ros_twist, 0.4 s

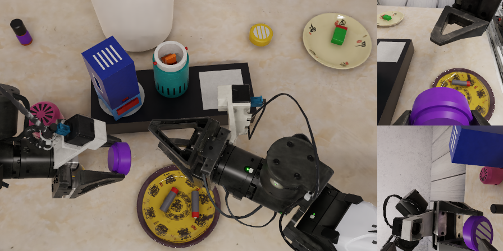R 220 21 230, 45 89 -6, 7 -10 -99, 77. L 213 102 159, 14 -90 -41, -99 -15 0, 51. Camera 3 -2 745, 41 -2 -91, -1 -100 2

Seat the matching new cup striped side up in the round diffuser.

right_twist: {linear: {x: 0.001, y: -0.003, z: -0.004}, angular: {x: -0.02, y: -0.01, z: 0.00}}
right_gripper: {position: 0.076}
left_twist: {linear: {x: 0.034, y: -0.022, z: 0.048}, angular: {x: -0.52, y: 0.01, z: 0.14}}
left_gripper: {position: 0.011}
